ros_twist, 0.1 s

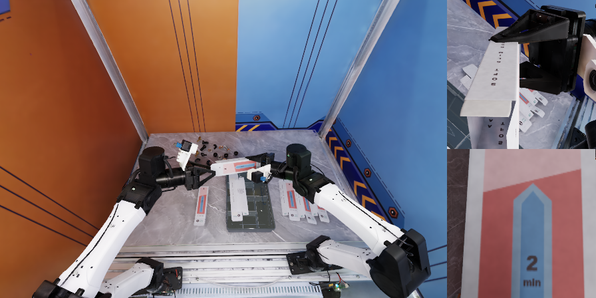R 298 -86 285, 52 81 -25, 54 -9 84, 48. L 243 62 339, 26 -93 -25, -79 -35 51, 48. Camera -123 35 847, 67 -4 -74, -10 -99 -3

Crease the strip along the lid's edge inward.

right_twist: {linear: {x: 0.000, y: 0.000, z: 0.000}, angular: {x: 0.00, y: 0.00, z: 0.00}}
right_gripper: {position: 0.036}
left_twist: {linear: {x: 0.000, y: 0.000, z: 0.000}, angular: {x: 0.00, y: 0.00, z: 0.00}}
left_gripper: {position: 0.047}
